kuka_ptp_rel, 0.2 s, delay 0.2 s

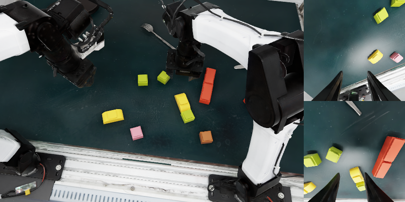R joints 33 111 85 -62 0 33, 311 -101 69, 4 2 -100, 1 -100 -2, 52. L joints -30 78 64 -65 0 0, 230 175 134, 16 -9 -98, -49 -87 0, 54. Camera -106 -56 700, 45 5 -89, 12 -99 1

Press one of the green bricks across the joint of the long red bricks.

R: PTP_REL {A1 3.44, A2 8.03, A3 11.99, A4 -3.70, A5 0.15, A6 0.15}
R: GRIP(52.0)
L: GRIP(53.6)
